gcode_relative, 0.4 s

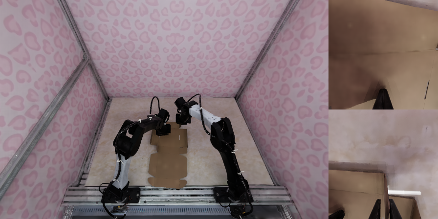R 446 -53 51, 18 10 -98, -3 -99 -10, 12. L 383 47 16, 16 -37 -92, -4 -93 36, 0. Camera -113 73 892, 63 0 -77, 0 -100 0

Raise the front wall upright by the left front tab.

T1 G91 G1 X0.2 Y-0.6 Z-0.8 A-0.1 B0.1 C0.3 S4.5
